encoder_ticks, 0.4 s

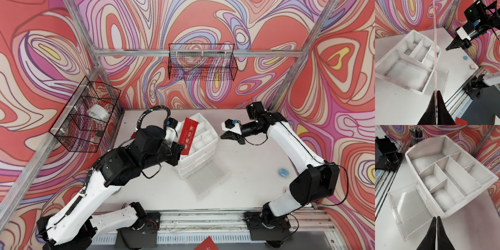R joints 13 91 87 -63 -50 -72, 307 -99 259, 7 81 -58, 99 2 14, 4. L joints -50 59 83 -59 -2 -21, 188 95 368, 56 -61 -56, -55 -78 29, 1. Camera -123 75 879, 63 -1 -77, -1 -100 0
2200,3086,3035,1333,1481,1230,4,1483,2715,2997,1377,2030,1808,1

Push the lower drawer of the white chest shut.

2132,2960,2806,1383,1434,1098,5,1523,2673,3012,1392,2023,1763,0
